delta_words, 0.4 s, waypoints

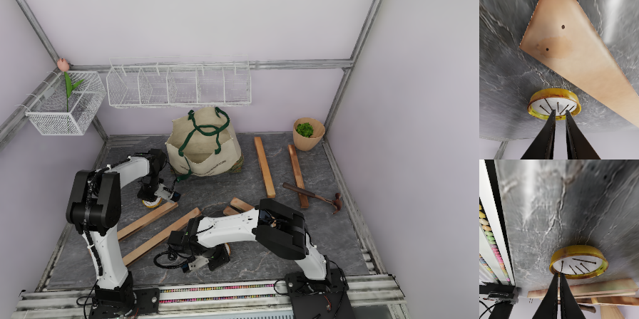R -48 820 240, 26 96 11, -40 1 91, 5. L -351 823 467, -26 97 1, -18 -4 -98, 12. Camera 855, 1 77 64, 100 -2 0

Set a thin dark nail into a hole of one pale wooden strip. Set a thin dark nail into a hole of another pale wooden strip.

R down 11 away 2 tipaway 0 close 1 L left 4 down 9 away 3 tipaway 1 open 1
